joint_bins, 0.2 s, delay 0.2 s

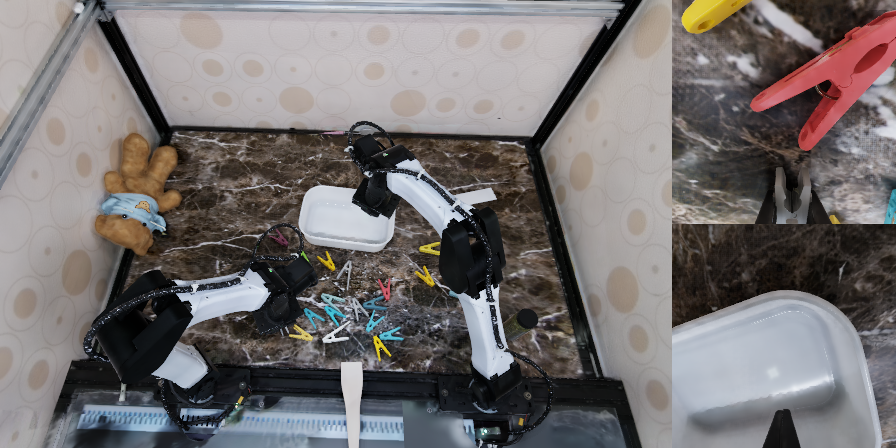R joints 31 130 115 -66 3 58, 416 -63 91, 16 4 -99, -45 -89 -11, 0. L joints -47 87 39 -42 0 -73, 145 151 13, 0 0 -100, 44 -90 0, 17. Camera -126 17 961, 50 1 -87, 3 -100 0

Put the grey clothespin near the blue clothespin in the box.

120 117 112 135 126 147 31 133 121 153 98 125 136 0
